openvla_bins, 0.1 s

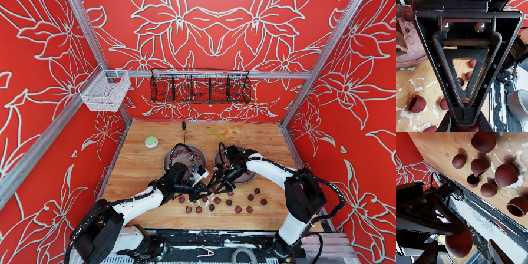R 71 263 741, -76 65 10, 62 68 39, 51. L 46 272 738, 91 27 32, 22 35 -91, 28. Camera 861, 1 -66 -75

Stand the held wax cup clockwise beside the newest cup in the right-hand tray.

126 129 129 127 127 127 110 128 128 128 128 128 128 61
